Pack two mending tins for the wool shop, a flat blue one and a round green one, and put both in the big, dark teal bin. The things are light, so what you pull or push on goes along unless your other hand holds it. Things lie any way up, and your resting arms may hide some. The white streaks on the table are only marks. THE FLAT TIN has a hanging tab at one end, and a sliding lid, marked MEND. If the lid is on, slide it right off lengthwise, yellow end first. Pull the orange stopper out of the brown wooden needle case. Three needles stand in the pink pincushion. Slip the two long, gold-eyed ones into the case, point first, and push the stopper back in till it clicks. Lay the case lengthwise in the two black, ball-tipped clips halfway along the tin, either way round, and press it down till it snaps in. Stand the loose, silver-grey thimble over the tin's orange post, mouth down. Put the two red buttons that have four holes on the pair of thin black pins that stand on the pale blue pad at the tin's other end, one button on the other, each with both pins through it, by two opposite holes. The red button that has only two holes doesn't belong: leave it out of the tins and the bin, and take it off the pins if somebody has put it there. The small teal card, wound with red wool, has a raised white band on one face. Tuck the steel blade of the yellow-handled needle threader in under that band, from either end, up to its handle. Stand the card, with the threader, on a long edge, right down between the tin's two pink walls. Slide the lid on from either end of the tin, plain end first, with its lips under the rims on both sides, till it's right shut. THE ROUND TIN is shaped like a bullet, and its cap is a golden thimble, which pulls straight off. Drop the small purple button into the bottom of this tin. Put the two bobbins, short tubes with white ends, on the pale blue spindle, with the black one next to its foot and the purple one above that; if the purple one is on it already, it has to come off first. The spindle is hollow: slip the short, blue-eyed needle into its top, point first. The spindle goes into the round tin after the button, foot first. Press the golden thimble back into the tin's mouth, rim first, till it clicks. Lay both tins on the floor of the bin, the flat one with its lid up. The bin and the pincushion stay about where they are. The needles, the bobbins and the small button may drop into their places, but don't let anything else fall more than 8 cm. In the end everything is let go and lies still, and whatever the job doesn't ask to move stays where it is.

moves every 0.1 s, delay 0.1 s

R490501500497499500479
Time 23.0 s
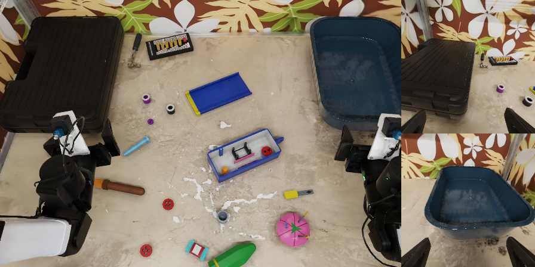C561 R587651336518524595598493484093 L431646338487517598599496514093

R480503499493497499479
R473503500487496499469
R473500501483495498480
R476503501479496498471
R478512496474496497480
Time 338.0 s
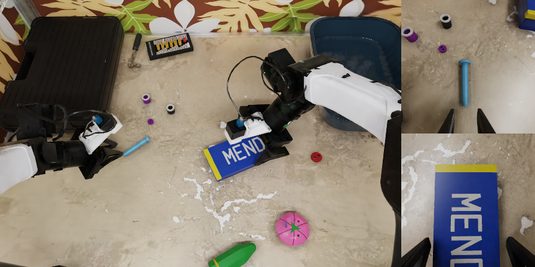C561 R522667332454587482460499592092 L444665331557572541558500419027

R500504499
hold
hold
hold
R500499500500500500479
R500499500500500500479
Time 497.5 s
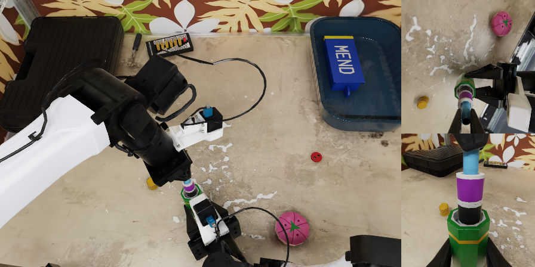C561 R491658298454528584588498548039 L489635302537592490546473416011

R498494501 L498504497
R498494501 L498504497
R498494501 L498504497
R498494501 L498503497
R498494501 L498503497
R498494501 L497503497
R498494500 L498503497
R498494501 L498503497
R498495501 L498503497
R498495501 L498503497
R498495500 L498503497
R498495500 L498503497
R498495501 L498504497
R498495501 L498504497
R498496501 L498504497
R498496500 L498504497
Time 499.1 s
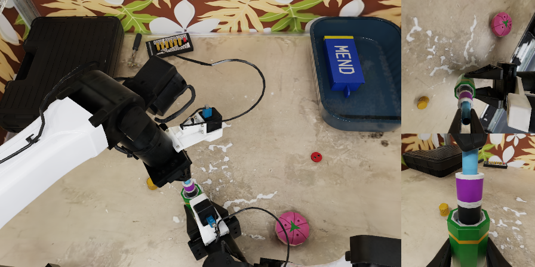C561 R491657298454527585588499548039 L489634302538592491546473416011

R498496500 L498504497
R498496501 L498505497
R498496501 L498505497498501502490
R499497500 L498505497498501502490
R498497500 L498505497498501502490
R498497500 L498505497498501502490
R498497500 L498505497498501502490
R499497500 L498505497498501502490
R499497500 L498505497498501502490
R498497500 L498505497498501502490
R499497500 L498505497498501502490
R499497500 L495497499498500502490
R499497500 L493490502498500502490
R498497500 L493487503
R500502499 L494488503
R503509498499498495490 L496495501497501502490
R505515497498498492490 L497498501497501501490
R511534496497498484490 L499494503
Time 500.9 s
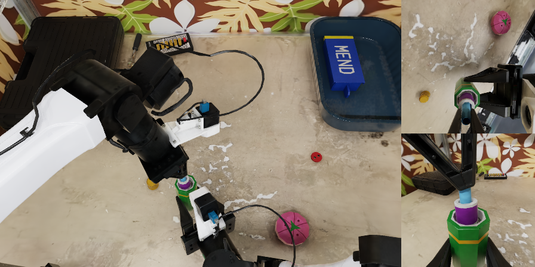C561 R488648299453518586588510546039 L487632302535593489547472417010

R511534496497498485490 L499495503
R510533496497498485490 L501496502
R510532496497498485490 L502497501501502499490
R509529497498499486490 L502498501
R508526498498500487490 L501499501
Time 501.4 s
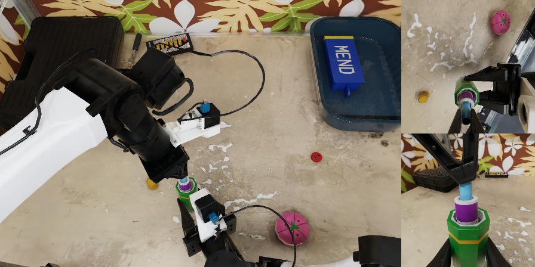C561 R489651298452520585587507548039 L487632302535593488547471416011

R507522499498500489490
R506518499499500491490 L500500501
R504511500499500494490 L500502500
R502505501 L500503498
L500503498
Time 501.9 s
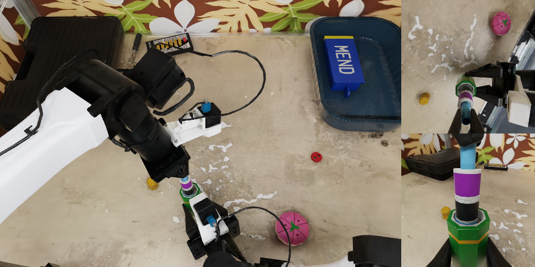C561 R491657298454527584587499548039 L488633303536593489547472416011

R499498501 L500502498
R499496501 L500501498
R498495501 L500501497
R498496501 L500500497
R498496500 L500500497
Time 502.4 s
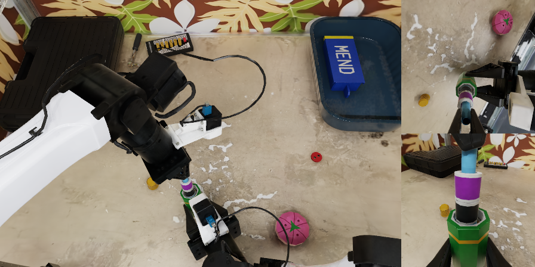C561 R491658298454528584587498549039 L488635303535593489546472416011

R498496500 L500500497
R498496500 L500501497
R498495501501501503490 L500501497
R498494501501501504490 L500501497
R498493501501501504490 L500501496
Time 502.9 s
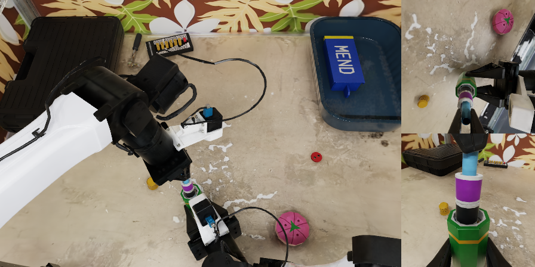C561 R491659298454529584587497549039 L488636303535593489546472416011

R498492501501501504490 L500501496
R498491501501501504490 L500500496
R498491501501501504490 L499499496
R498491501501501504490 L499499495
R498491501501501504490 L499499495
R498491501501501504490 L499500495
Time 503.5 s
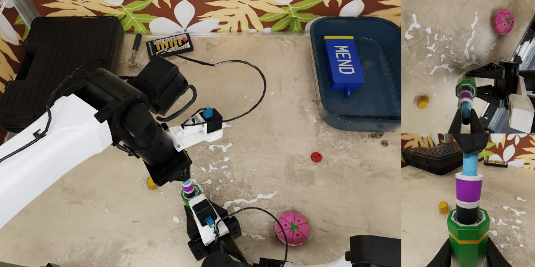C561 R491659298454529584587497549039 L488636303536593489546473416011

R498492501501501504490 L499500496
R498492501501500504490 L500500497
R498493501501500503490 L500501497
R498494501 L500502497
R498494501 L500502497
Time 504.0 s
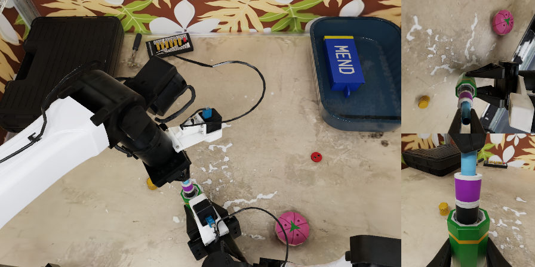C561 R491658298454529584587497548039 L488635302536593491546474415011

R498494501501500503490 L500502497
R498494501501500503490 L500502497
R498494501500500503490 L500502497
R498495501500500503490 L500502497
R498495501 L500502498
R498495500 L500502497
R498496500 L500502497
R498496500 L500503498
R498496500 L500503498
R498496500 L500503498
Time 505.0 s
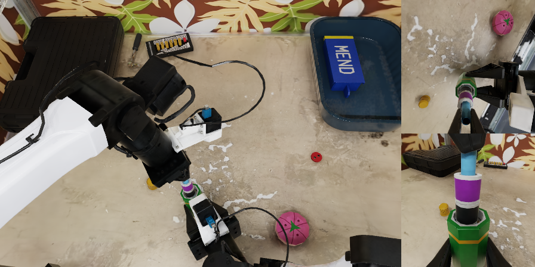C561 R491657298454527584587499548039 L488634302536593491546474415011

R498496500 L500503498
R498496500 L500503498
R498496500 L500503498
R498497500 L500503498
R498497500 L500503498
R498497500 L500503498
R498497500 L500503498
R498497500 L500503498
R498497500 L499496500
R499497500 L498489502
R499497500 L497485503
L497486504
R501507499499500496490 L498493503
R502512499499500494490 L499497503
R503513499499500493490 L500499503
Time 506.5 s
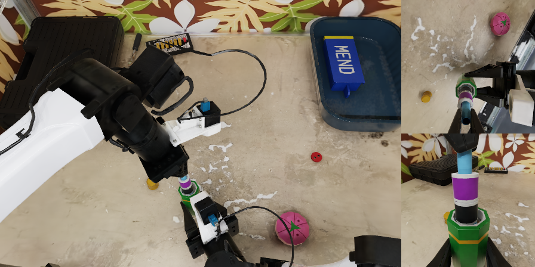C561 R490654298452523585587504548039 L487631303536593491547474415011

R504513500499500493490 L500500503
R504513500499500493490 L501501502
R504512499499500494490 L502502500
R503511499499500495490 L502502500
R503510499500500495490 L502502500
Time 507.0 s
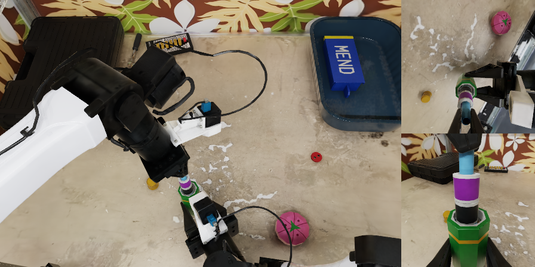C561 R490654298453524585588503548039 L487631303535593490547474416011

R504509500500500495490 L502503499
R504509499500500496490 L502503499
R504508500500500496490 L502504499
R503507499 L502503499
R503506500 L502503499
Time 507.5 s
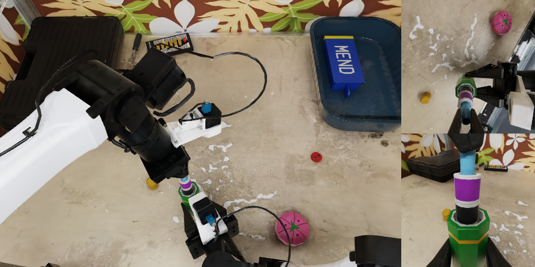C561 R490656298453526585588501548039 L488632303535593490547473416011

R502504500 L502503498
R502503500 L502503498
R502502499 L502503498
R502501500 L502503498
L502502498
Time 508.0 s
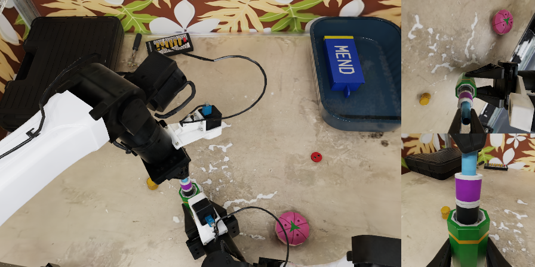C561 R490657298454527584587499548039 L488634303535593490546473416011

L502502497
L501503497
R499498500 L501503497
R499497500 L501503497
R498496500 L501503497
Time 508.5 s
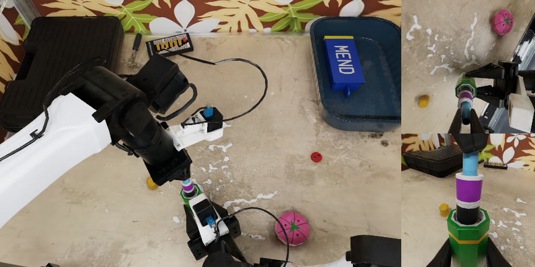C561 R491658298454528584587497548039 L488635303535593490546473415011

R498495500 L501503496
R498494501500500503490 L500502497
R497494501500500503490 L500501497
R497493500500500504490 L500501497
R497494500500500503490 L500501497
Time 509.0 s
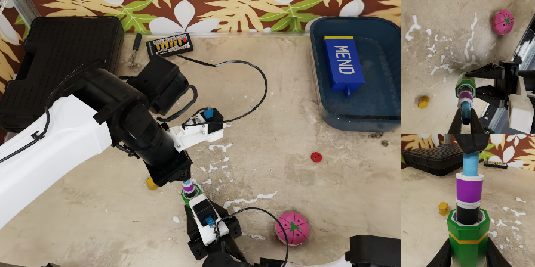C561 R491658298454528584587497549039 L488636302536593490546473415011

R497494500500500503490 L500501497
R497494501500500503490 L500501497
R497494500500500503490 L500501497
R497494500500500503490 L500501497
R497494500500500503490 L500501497
R498494501500500503490 L500501497
R498494501500500503490 L500501497
R497494500 L500501497
R497494500 L500501497
R498495500 L500501497
R498495501 L500494499
R498495500 L499486500
R498495500 L498483502
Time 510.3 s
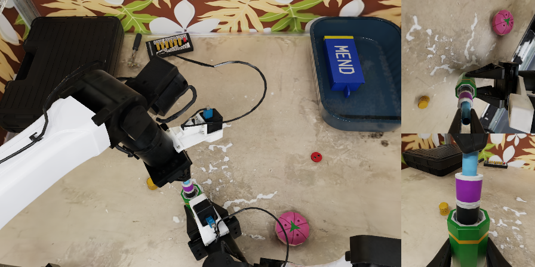C561 R491657298453527584587500548039 L488634302536593491546474415011

R499498500 L497482503
R501504500 L497489503
R508524498499500489490 L500491505
R511536497498500484490 L502490506502499497491
R511535497498500484490 L502490506502499497491
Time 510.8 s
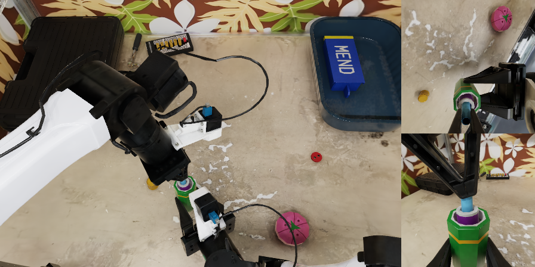C561 R487648299451518585587511548039 L487633302533594488547473416010

R512534498498500484490 L503492506502499497491
R512534498498500484490 L504493504502500497491
R512533498498500484490 L504493504502500496491
R509524499498500487490 L503494503502500497491
R505510500499500493490 L502495502
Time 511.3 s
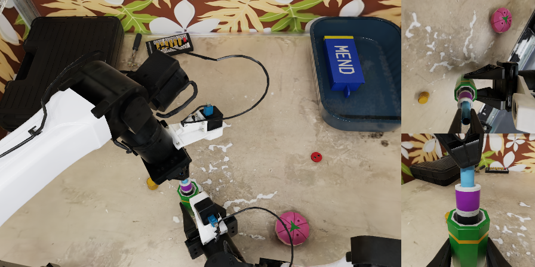C561 R490656297452525584587502549039 L488633302534593488546473416010

R501501501 L501497501
R499497501 L501498501
R499495501 L501499501
R498493501 L501499501
R498492501501500503490 L501499500
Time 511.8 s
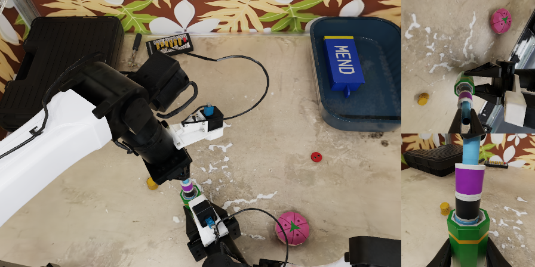C561 R491658297454528584587498549039 L488634302534593488546472416010

R498492501501500503490 L501499500
R497492501501500504490 L501499500
R497491501501500505490 L501499500
R497491501501500505490 L501500500
R496491501501500505490 L501500499
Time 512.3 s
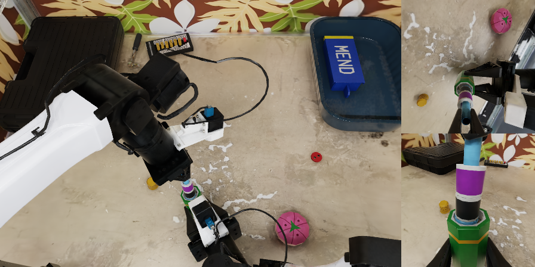C561 R491659297454529584587496549039 L488635302535593488546472416010

R496490501501501505490 L501500499
R496490501500501506490 L501501499
R497493501500501503490 L500500500
R497493501500500503490 L501501500
R497493501500500503490 L501503500
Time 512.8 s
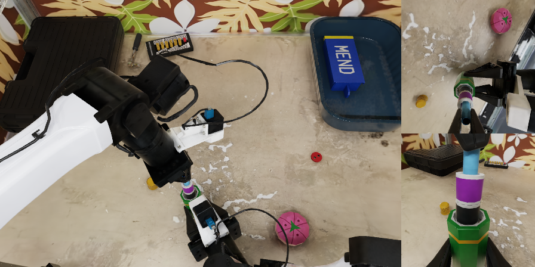C561 R491658297454528584587497549039 L488635302535593488546472416011

R497494501500501503490 L501502500
R497493501500500503490 L501502500
R497493501500500503490 L501502500
R497493501 L501502499
R497493500 L501502499
